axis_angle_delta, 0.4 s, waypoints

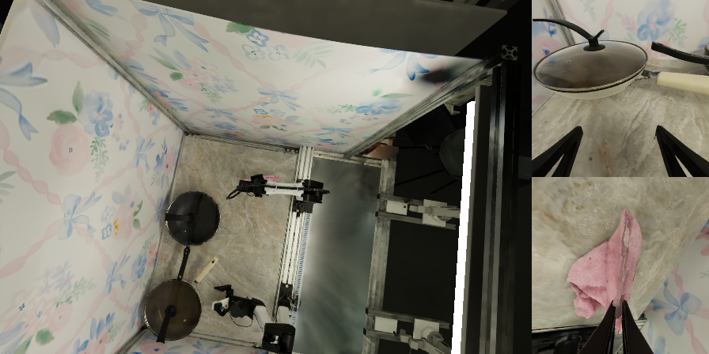R 259 -345 104, 10 -30 -95, 36 -88 31, 9. L 380 318 80, 93 10 -35, 9 -100 -3, 93. Camera 194 -215 1394, 2 -12 -99, -99 -16 0

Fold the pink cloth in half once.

right position: -0.5 1.9 0.8; rotation: -0.92 -0.39 -0.07 24.1; gripper: 0.0
